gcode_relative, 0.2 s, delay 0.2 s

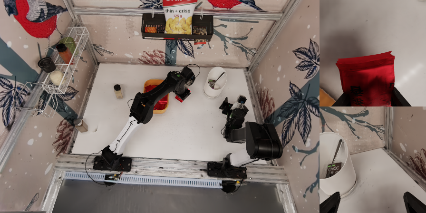R 362 -359 133, 94 -28 -17, -30 -95 -8, 85. L 439 -67 66, 25 -22 -94, -69 -72 -2, 50. Camera -188 40 974, 51 3 -86, 6 -100 0

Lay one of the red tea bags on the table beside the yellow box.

T2 G91 G1 X-1.0 Y0.8 Z-7.9 A0.0 B-0.1 C0.4 S63.4
